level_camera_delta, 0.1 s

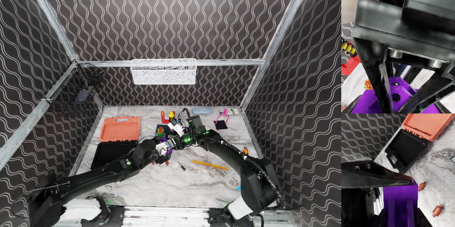R -29 666 372, -88 48 3, 38 65 66, 35. L -41 674 370, 56 48 68, 51 46 -73, 79. Camera 870, -2 75 66, 100 3 0

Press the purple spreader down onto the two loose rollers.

R500500500500500500465 L500500500500500500459
